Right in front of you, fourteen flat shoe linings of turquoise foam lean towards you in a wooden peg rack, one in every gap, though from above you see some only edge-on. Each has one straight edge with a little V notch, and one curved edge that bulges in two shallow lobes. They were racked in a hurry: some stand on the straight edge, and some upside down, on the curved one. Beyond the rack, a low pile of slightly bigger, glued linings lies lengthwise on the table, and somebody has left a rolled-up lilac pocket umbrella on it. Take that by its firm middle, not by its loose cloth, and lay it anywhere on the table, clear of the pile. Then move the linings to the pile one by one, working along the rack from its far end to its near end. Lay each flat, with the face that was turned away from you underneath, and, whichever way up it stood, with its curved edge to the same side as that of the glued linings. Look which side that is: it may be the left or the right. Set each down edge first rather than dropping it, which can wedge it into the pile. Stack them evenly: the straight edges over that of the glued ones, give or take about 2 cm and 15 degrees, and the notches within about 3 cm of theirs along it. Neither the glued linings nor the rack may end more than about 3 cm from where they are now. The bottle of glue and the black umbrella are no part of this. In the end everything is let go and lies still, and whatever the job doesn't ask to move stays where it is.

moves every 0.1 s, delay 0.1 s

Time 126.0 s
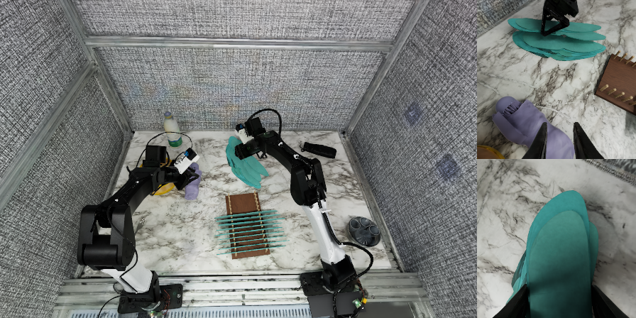C553 R508712424465583543584507554064 L463690379563562546560499420026

R507507493499517493500
R510509495499514494500
R511509496499511494500
R509507498500507496500
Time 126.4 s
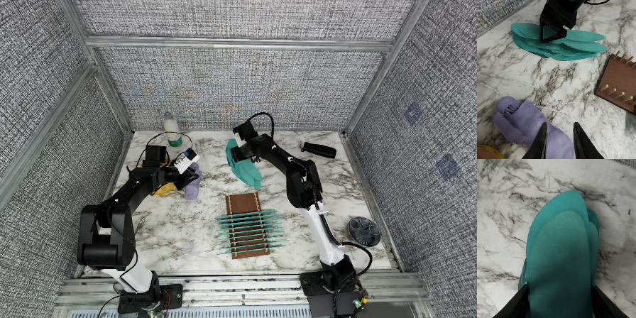C553 R507714422473585546590504544064 L463690379563562546560499420026

R509509499500505496500
R508512498500503497500
R507511498500503497500
R507510498500502497500
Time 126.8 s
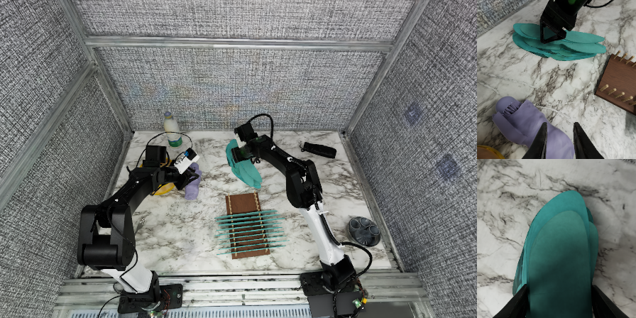C553 R508717422475585546591504541064 L463690379563562546560499420026

R506505499501502497500
R506504500501502497500
R506504499500502497500
R506503498500502497500
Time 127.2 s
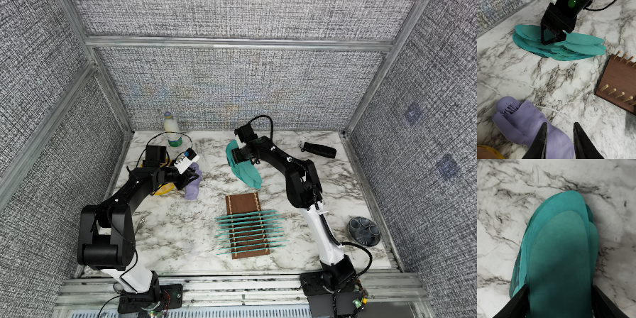C553 R508717422476585547591504541064 L463690379563562546560499420026

R505503498500501497500
R505503498
R503501498
R502499499
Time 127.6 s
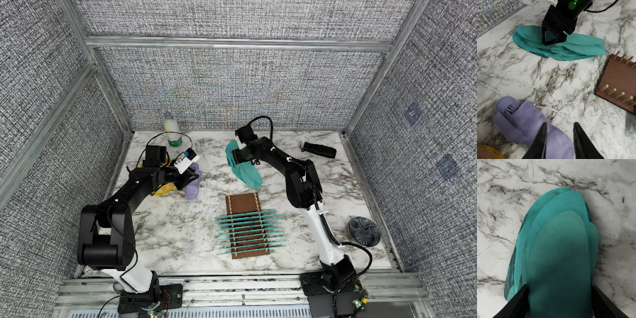C553 R509718422478586547592502540064 L463690379563562546560499420026

R501498499
R499496500
R499495500
R499495500
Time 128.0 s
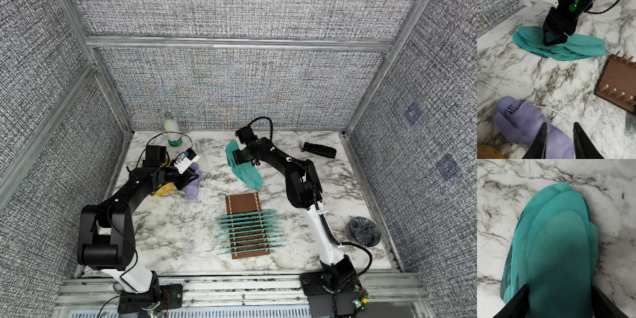C553 R509719422479586547592501540064 L463690379563562546560499420026

R499495500
R499495501
R499495500
R499496500
R499495500
R499494500
R498494500
R496495499
R497496500
R497496500
R499496501
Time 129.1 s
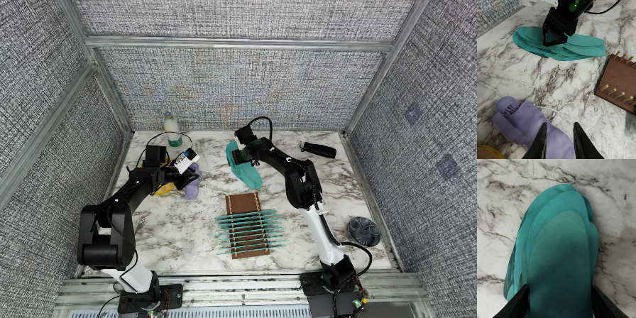C553 R508719421479586547592501540064 L463690379563562546560499420026

R500496501
R500496501
R500496501
R500496502
R500496502
R500496502
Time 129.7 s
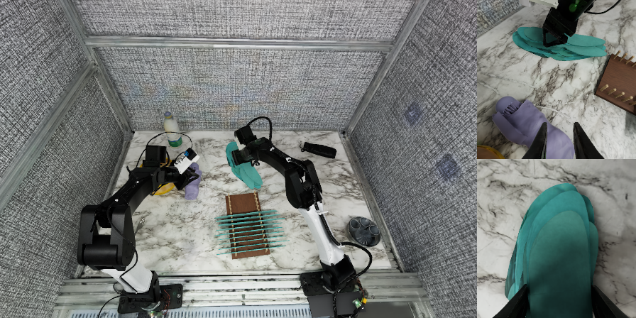C553 R508718421478586547592501540064 L463690379563562546560499420026

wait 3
R501501500
R500503501
R500503500
R500503500
R500503500
R500503501
R501503500
R500503500
R500503500
R500503500
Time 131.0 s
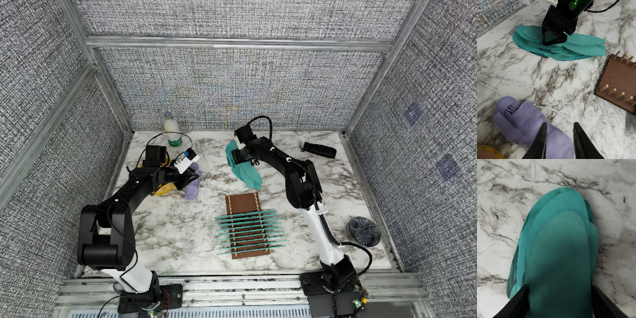C553 R508718422478585547592501540064 L463690379563562546560499420026

R501503500
R501503499
R501503499
R501503499
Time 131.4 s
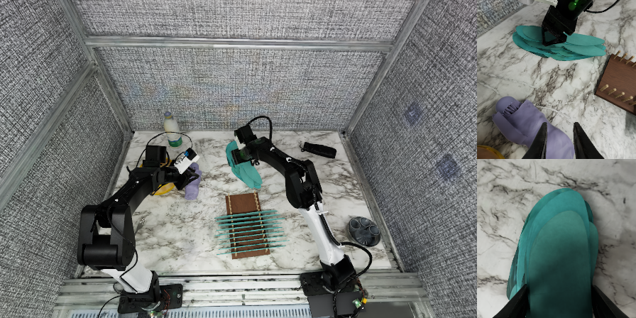C553 R508718422478585547592501540064 L463690379563562546560499420026

R500501500
hold
R500500500500500500516
R500500500500500500516
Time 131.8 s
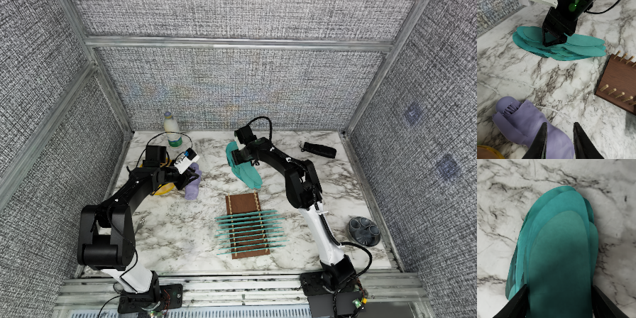C553 R508718422478586547592501540069 L463690379563562546560499420026

R500500500500500500511
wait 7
R499480502503500502500
R498460504507500504500
R497437505510500506500 L514502490499505503500
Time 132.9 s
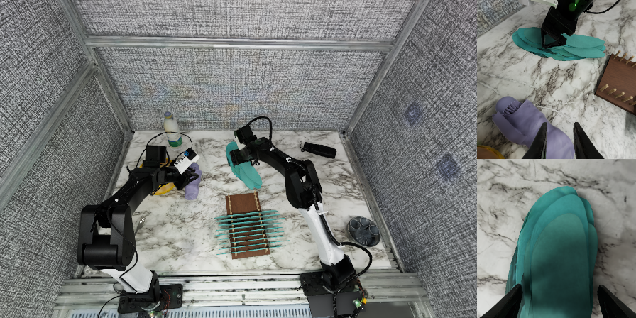C553 R508716422478585548592501540079 L463690379563562546560499420026

R496420505513500508500 L529503479497509506500
R515437492512493508500 L548506464495516511500
R534462478509485506500 L559505453495520515500
R552486464507476505500 L561504449496521517500
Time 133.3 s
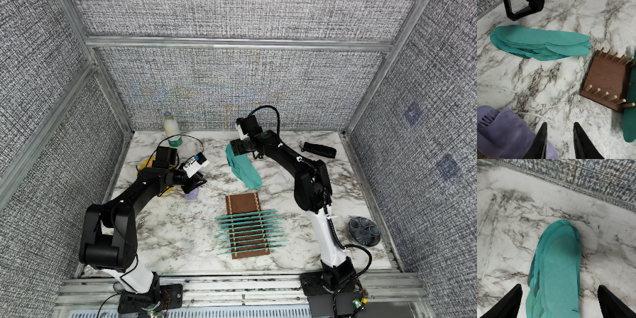C553 R511696417470578556590503544079 L477693370565569533547498412026

R561490467509470506500 L559502450497521518500
R560488467511466508500 L558502452497520519500
R554482464513462509500 L557504453497520519500
R547479460514459509460 L557513464496516517500
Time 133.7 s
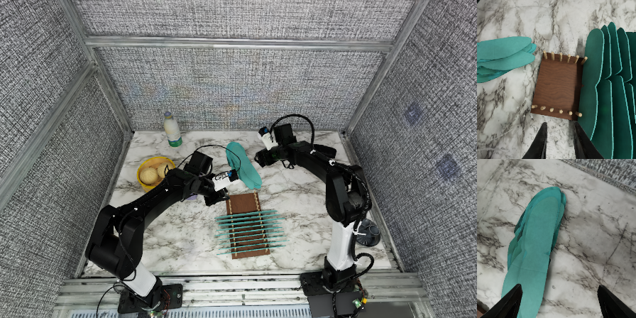C553 R537696405455575549578505563079 L501692353560579515521502402026

R546482455514458509460 L556525474495511516500
R539488455511461508464 L543529489496504512500
R534494454507463507485 L533524498497498508500
R514498463503472506492 L516513504499496505500
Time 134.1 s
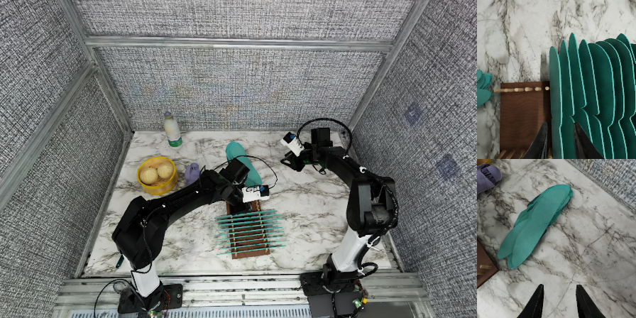C553 R556691397438566542555498583026 L519699344552586503507500400026

R499499472501480506500 L507505508500495502500
R490497483500487506500 L502501508501496501500
R489497489499491506500 L501501506501497501500
R491498492498494505500 L501501505
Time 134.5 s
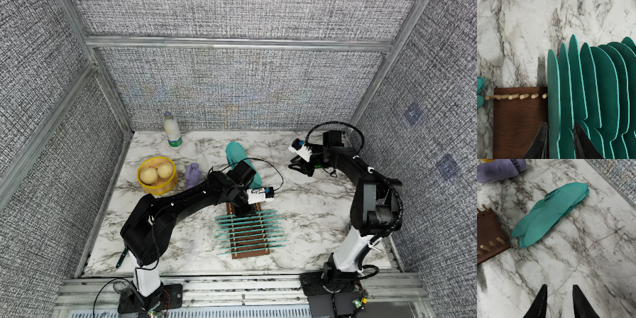C553 R559691392433565536544497590026 L520700345551586504509500400026

R492498493498495505500 L501501505
R494499495498497504500 L501501505
R496499498498498503500 L501501504
R498500500 L501502502
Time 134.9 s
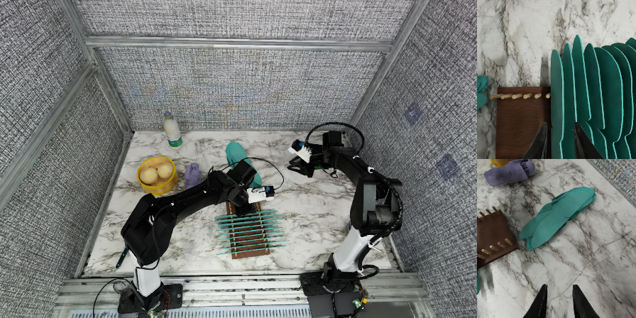C553 R557690390429563532541499591026 L520700347550586506511500401026

L500501500
R500504501
R500506500
R501505500
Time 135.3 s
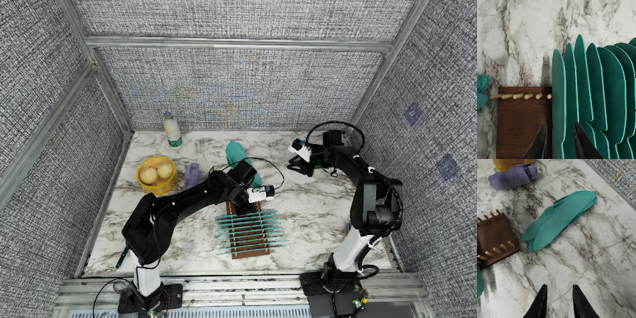C553 R557689390428562532540500592026 L520701347550587506512500401026

R501503500
R500502500
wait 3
L500512500
L500524500
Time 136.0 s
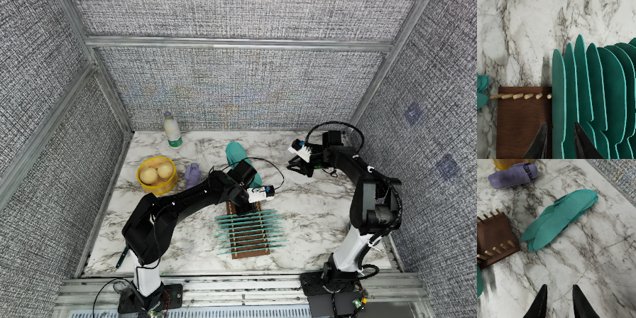C553 R557690390428562531540500592026 L520700347550586507512501401026

L499533501
L497539500
R501502500 L498532501
L500523502
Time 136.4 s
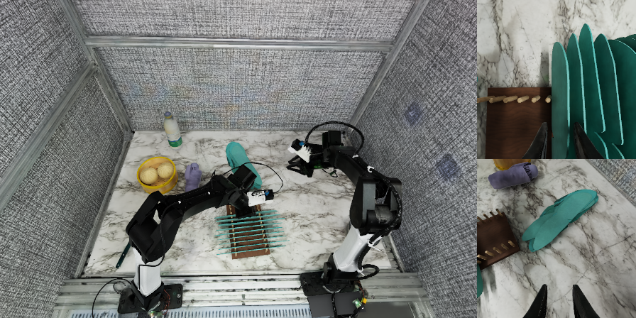C553 R557690390428562531540500592026 L520710347549587506511500401026

L500514502500500499475
L499510501500500500475
L496503499499500500491
L493501495497500502500
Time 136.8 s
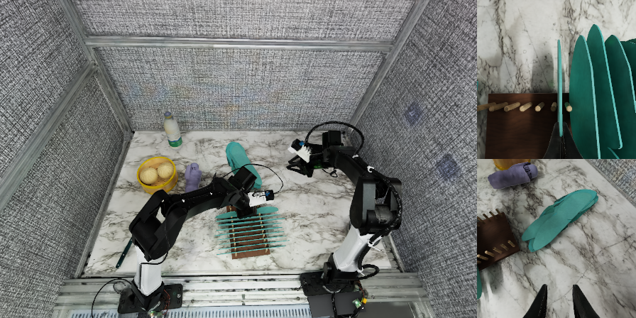C553 R557690390428562531540500592026 L522711349551585508512503401001

L493489496497500502500
L494478497497500502500
L496460499
L496447500
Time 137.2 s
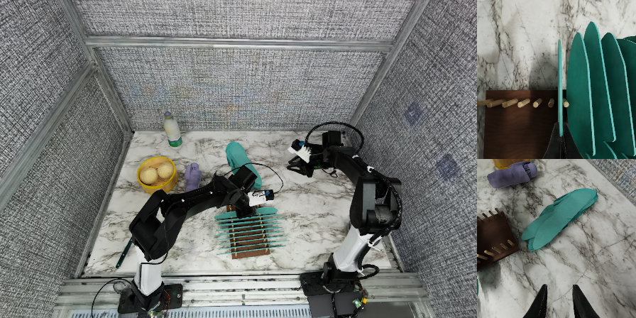C553 R557690390428562531540500592026 L522707349549587506512501401001

L493444502
L490444504
L489461501
L489479495
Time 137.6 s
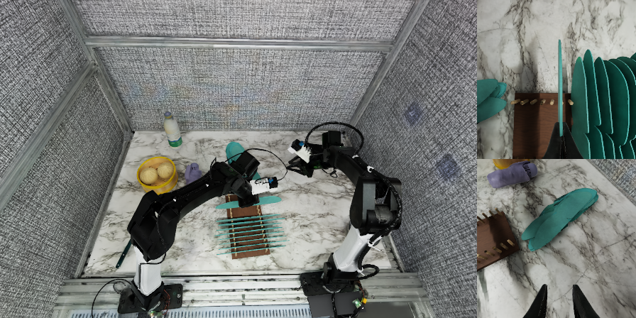C553 R557690390428562531540500592026 L523691353551586509514502401001

L490494489497502502500
L492496490498503501500
L495495493
L496494494
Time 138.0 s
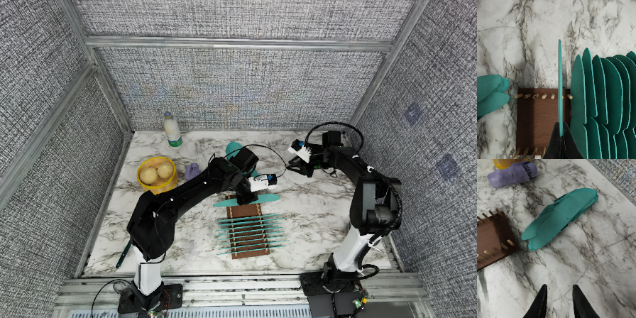C553 R557690390428562531540500592026 L521691352548587506513500401002

L498494496
L498497497
hold
L500503500
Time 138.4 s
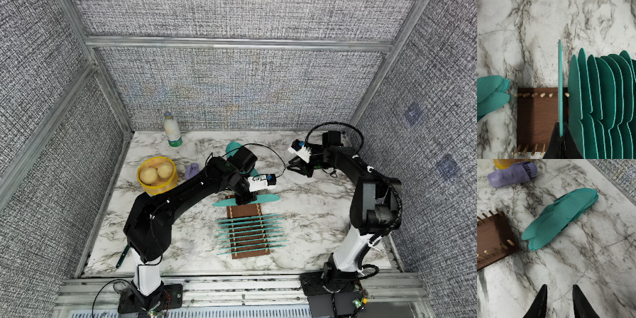C553 R557690390428562531540500592026 L520689351550587506511500401002

L500502501
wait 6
L499501512497492499500
L498501524493484498500
L495501543488473497500
L495502556484464496499
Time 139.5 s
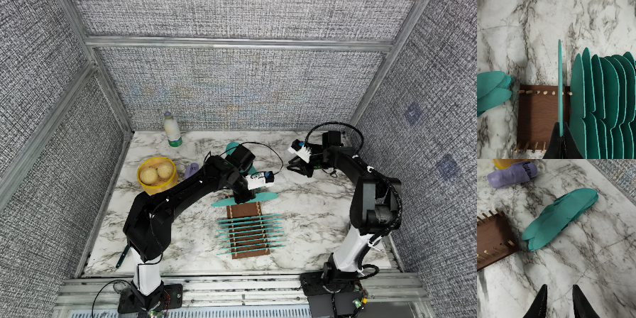C553 R557690390428562531540500592026 L519688356551586508522497402002

L494505559480459493500
L492507556477456490500
L493506552477455486499
L495505553478455484499
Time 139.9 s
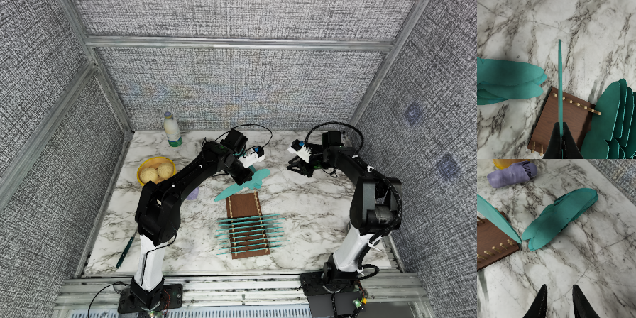C553 R557690390428562531540500592026 L515689376553583516558478422002

L497503554481455481499
L499501558483455479499
L499501557486454477499
L500499559489454475499
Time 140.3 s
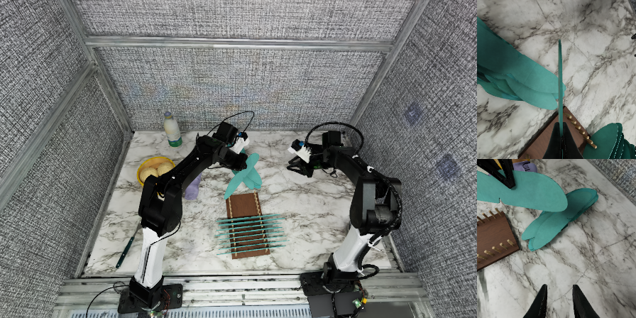C553 R557690390428562531540500592026 L511690391558577527579455458002

R491501488500496497500 L500499559493454473499
R482502475499492494500 L498502559495453473500
R470504457499487490500 L495507559497454474500
R462499445500483488500 L493506559500454475500
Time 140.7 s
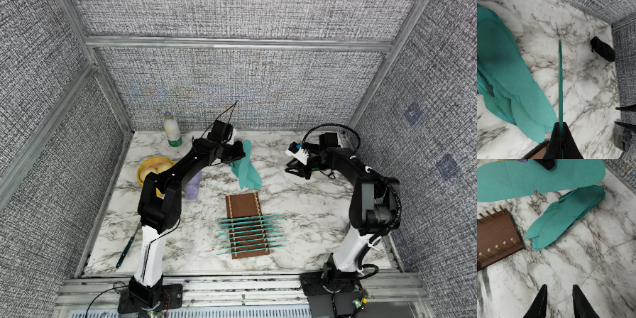C553 R552694385429566525535502594026 L511689405560565547575434495002

R460495439502481486500 L494519549502463480500
R461496438502481485500 L494532538503471485500
R463500438501481484500 L496543526503481491500
R464504437500481483500 L497546518502487495500
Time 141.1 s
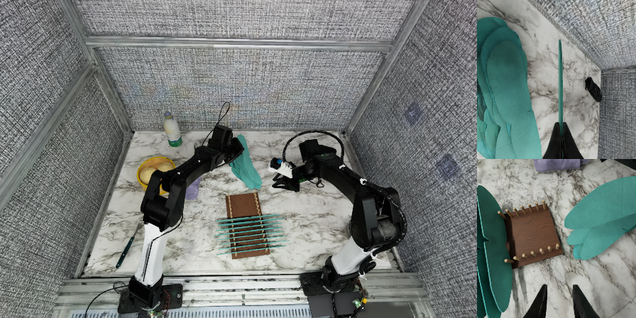C553 R536694365434575510513499599026 L509696415554556562562423515002

R465505439500482483500 L499538513503492497500
R465505440500483484500 L500530511504494498500
R462509455500489487500 L500523510504495498500
R459512469500495490500 L500520509504495499500
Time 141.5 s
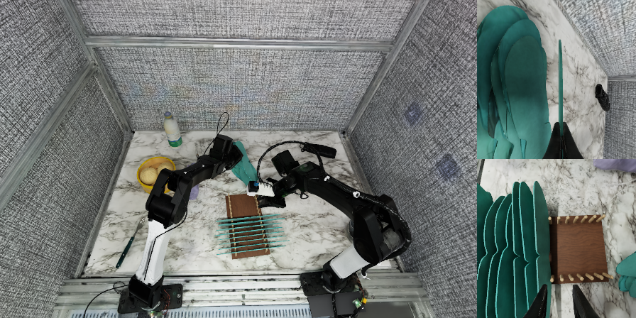C553 R521696345446584495488499599026 L509706416553555564560422517002

R465513486501500494500 L499518507503495500500
R469513499501503497500 L499516506502496500499
R481504508503505499500 L499514506501496500500
R489496512504505501500 L499513505501496501500
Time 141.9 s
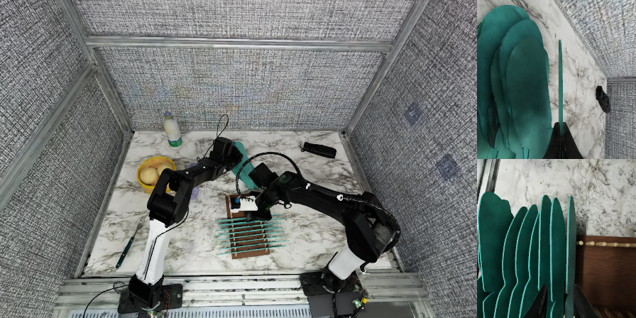C553 R512703338452587490485503599026 L509707417554553566559421516002

R493490511504503502500 L499513504500496501499
R494490510504502502500 L499513504500496501499
R494490508504501502500 L498513504500496501500
R495491507503501502500 L498512504500497501500
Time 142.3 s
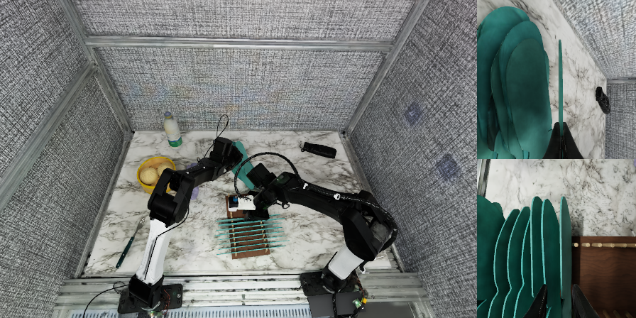C553 R511702340452587493488502599026 L509709417552553567559421517002

R496492506503501502500 L499507502
R498494504 L500501502
R499497502 L500498501
R499497501 L500498501
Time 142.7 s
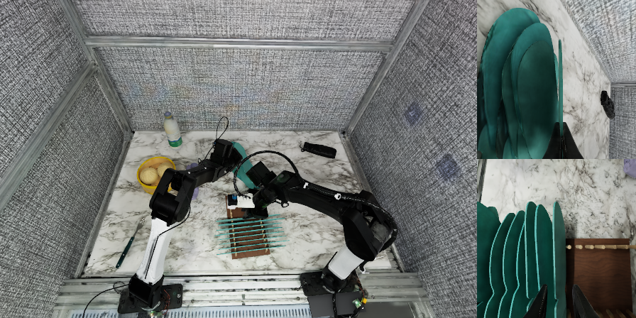C553 R510701341451587495489500599026 L508711418550553568559421518002

R499497500
R500498500
R500498500
hold
R500498500
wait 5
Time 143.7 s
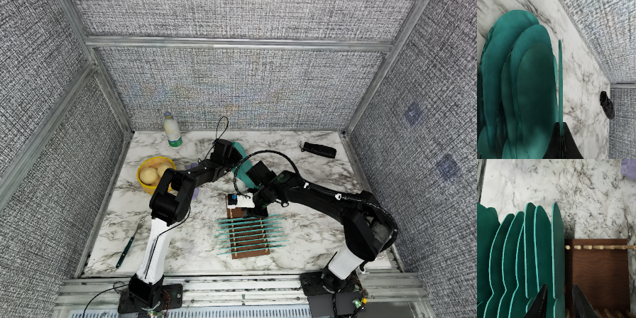C553 R510701341451587495489499599026 L508711418550553568559421518002

hold
hold
R500510500 L501495500501500500525
R500519500500498500500 L500490500501500499525
R500528501 L493483498502499499517
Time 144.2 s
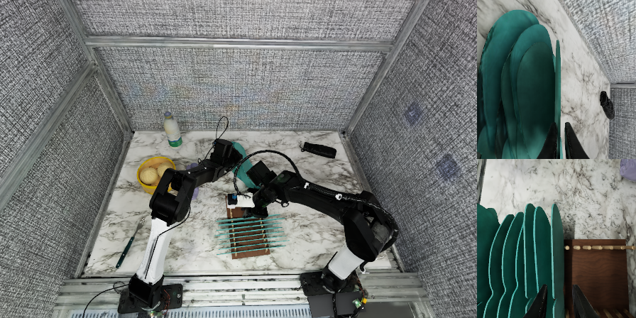C553 R509700342449586497489497599026 L508711418550553568559421518025

R502537499 L486477496502498499500
R502537499497499498500 L473469491502496499500
R502534499497499498500 L461457490503494498500
R501525499497499498474 L453452482511505506500
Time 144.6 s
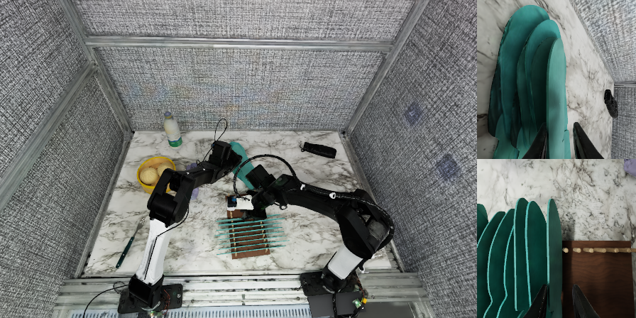C553 R509707342450586497488497599026 L503711414548556567560423521025

R502520499498499499474 L453455473518517514500
R503515497497499498490 L454463461524531524500
R505512496496499498500 L458468454528540530500
R505501496496499498500 L459467451531546533500
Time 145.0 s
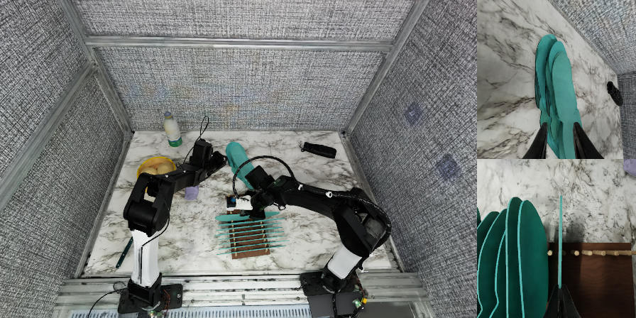C553 R508708343449586497488496599002 L486703404551555566574433499025

R505490497496499498500 L459468448532549535500
R504472498497499498499 L460470445531550536500
R504458498497499498499 L461476441529550536500
R505454501497499499499 L467483443525547533500
